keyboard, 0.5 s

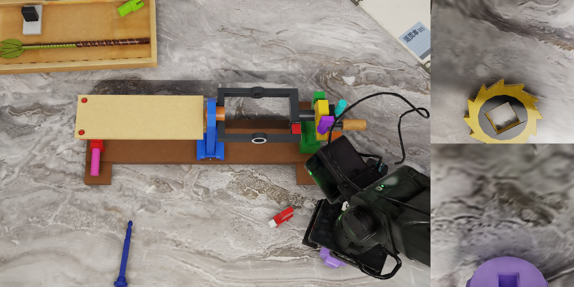R 200 815 158, -1 100 0, 91 1 -42, 63. L -487 789 313, -5 97 25, 98 0 21, 88. Camera 834, 2 93 36, 100 -3 0

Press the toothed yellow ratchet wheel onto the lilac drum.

R> x3 L> x1
